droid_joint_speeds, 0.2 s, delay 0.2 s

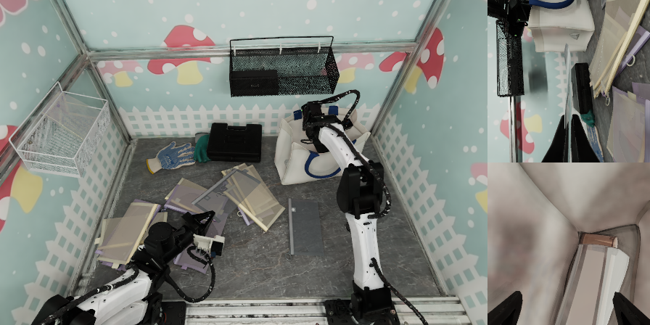R joints 10 138 132 -56 32 77, 573 -288 143, 48 -45 -75, -87 -34 -35, 90. L joints -26 53 3 41 17 93, 251 134 152, 73 -66 -15, -12 10 -99, 1. Camera -150 27 886, 64 0 -77, -1 -100 -1

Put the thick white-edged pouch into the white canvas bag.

[0.10, -0.54, -0.67, 0.70, 0.36, -0.58, 0.03, 0.00, 0.00, 0.00, 0.00, 0.00, 0.00, 1.00]
